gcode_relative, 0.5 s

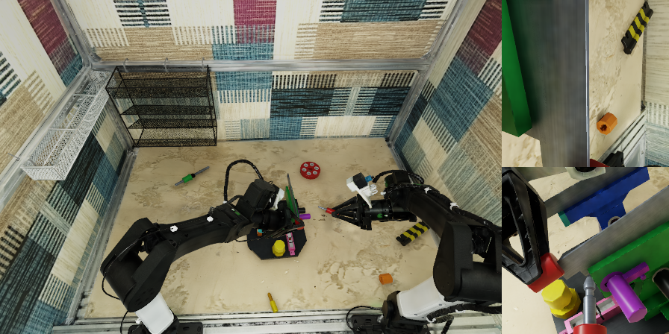R 272 -187 173, 17 93 -32, 88 -29 -37, 14. L 248 -71 149, 10 -84 -54, -5 -54 84, 23. Camera -147 70 872, 65 -2 -76, -4 -100 -1

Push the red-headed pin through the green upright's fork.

T1 G91 G1 X0.0 Y0.0 Z0.0 A0.0 B0.0 C0.0 S0.0
T2 G91 G1 X0.9 Y-0.6 Z-0.1 A-0.4 B3.1 C-0.3 S18.2
